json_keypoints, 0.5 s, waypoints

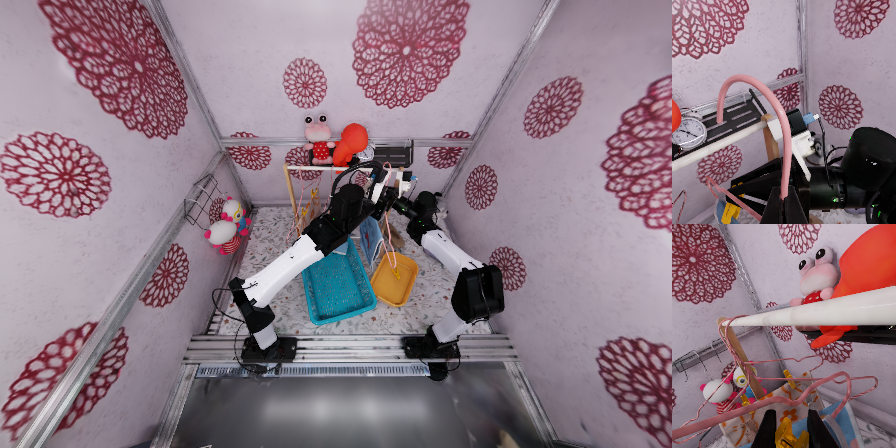R 464 -98 394, 60 78 15, 77 -53 -36, 20. L 347 -90 494, 75 -67 -2, -66 -74 -11, 4. Camera -112 56 891, 63 0 -77, 0 -100 0
{"right": {"points": [391.5, -191.5, 376.0, 448.5, -87.2, 401.6, 479.2, -108.0, 387.3]}, "left": {"points": [257.1, -9.9, 496.6, 338.7, -98.6, 493.0, 354.4, -81.2, 495.5]}}

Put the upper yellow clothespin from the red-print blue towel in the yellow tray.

{"right": {"points": [390.9, -207.3, 373.1, 451.6, -108.5, 409.0, 479.6, -126.9, 393.5]}, "left": {"points": [257.7, -9.6, 495.2, 340.6, -96.8, 491.1, 353.9, -82.0, 493.2]}}
